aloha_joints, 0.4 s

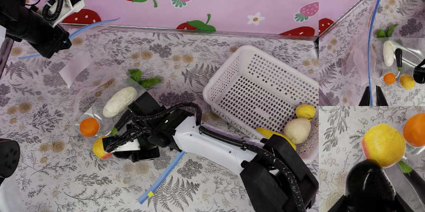R joints 49 115 80 -29 -19 -56, 271 82 55, 4 52 -85, 94 26 21, 56. L joints -4 115 142 -91 16 34, 420 229 311, 40 -29 -87, -66 -75 -5, 8. Camera -17 4 839, 48 0 -88, 5 -100 2
[-0.070, 2.007, 2.478, -1.583, 0.271, 0.592, 0.09, 0.851, 2.014, 1.396, -0.507, -0.339, -0.974, 0.60]

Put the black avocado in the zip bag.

[-0.070, 2.007, 2.478, -1.583, 0.271, 0.592, 0.00, 0.848, 2.030, 1.374, -0.497, -0.374, -0.985, 0.16]
